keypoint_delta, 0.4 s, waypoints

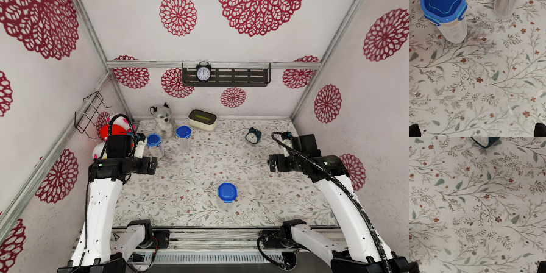R 321 617 379, -5 82 57, 100 0 8, 92. L -249 618 372, 8 82 57, 99 0 -14, 93. Camera 879, 0 77 64, 100 0 0

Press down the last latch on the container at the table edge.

done
